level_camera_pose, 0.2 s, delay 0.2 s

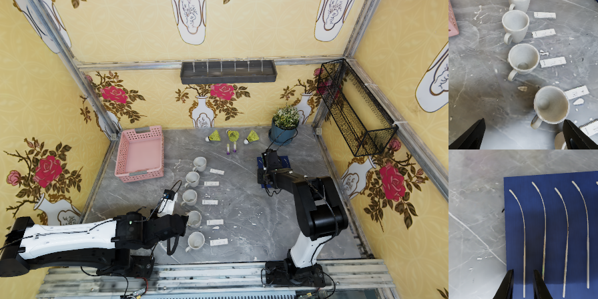R 172 836 524, 1 83 56, 100 1 -3, 21. L -199 752 304, 19 73 65, 97 -5 -23, 84. Camera 878, -2 77 63, 100 3 0
R543709381501583556600501497021 L450688326519573565597495477084

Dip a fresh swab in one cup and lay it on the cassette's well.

R543715381502583556600500496020 L465695303543572555580497440084
